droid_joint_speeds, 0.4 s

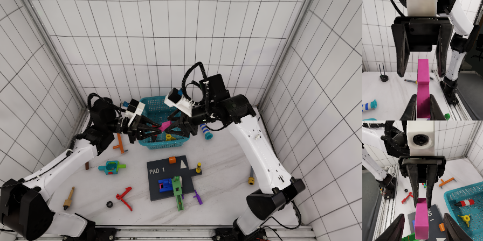R joints 27 93 116 -69 -48 -32, 270 -25 403, 7 87 -49, 99 -12 -9, 52. L joints -23 82 68 11 74 -1, 270 17 374, -12 -99 -2, -99 12 10, 15. Camera -123 -60 886, 65 0 -76, 0 -100 0

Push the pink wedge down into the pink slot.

[0.00, 0.00, 0.01, -0.01, 0.01, 0.00, 0.47, 0.00, 0.00, 0.00, 0.00, 0.00, 0.00, 1.00]
